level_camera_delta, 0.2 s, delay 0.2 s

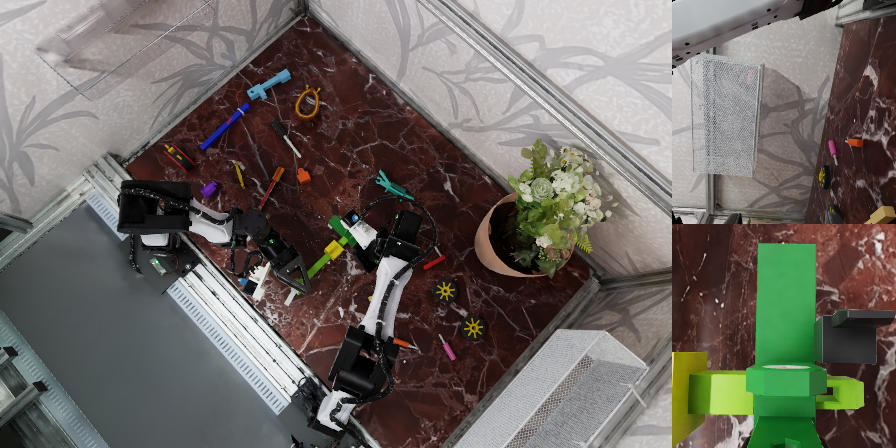R 57 1109 188, -45 85 29, 70 13 70, 24. L -71 1017 74, 63 0 -78, -10 99 -8, 37. Camera 1166, 0 98 21, 100 0 0

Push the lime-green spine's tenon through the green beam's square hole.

R500517511500503495476 L500500500500500500501
